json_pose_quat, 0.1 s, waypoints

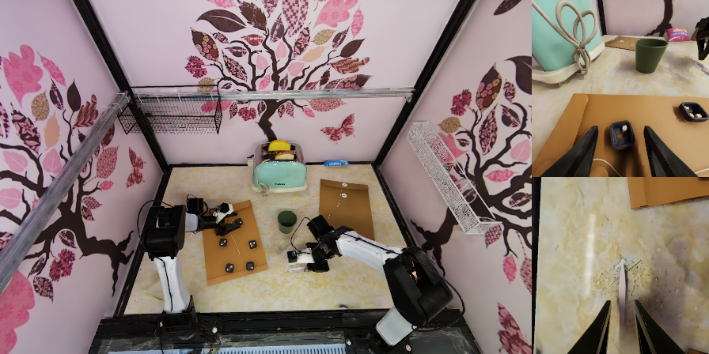R 226 -88 38, -9 37 -93, 98 20 -1, 32. L 400 213 35, 34 -87 -35, -93 -36 -2, 60. Camera -85 39 907, 65 5 -76, 8 -100 0
{"right": {"position": [0.226, -0.088, 0.038], "rotation": [0.152, -0.621, -0.760, -0.117], "gripper": 0.032}, "left": {"position": [0.400, 0.213, 0.035], "rotation": [0.317, 0.674, -0.468, 0.475], "gripper": 0.060}}

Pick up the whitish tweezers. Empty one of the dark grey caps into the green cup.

{"right": {"position": [0.226, -0.088, 0.020], "rotation": [0.148, -0.634, -0.749, -0.122]}, "left": {"position": [0.398, 0.214, 0.021], "rotation": [0.317, 0.683, -0.464, 0.467]}}
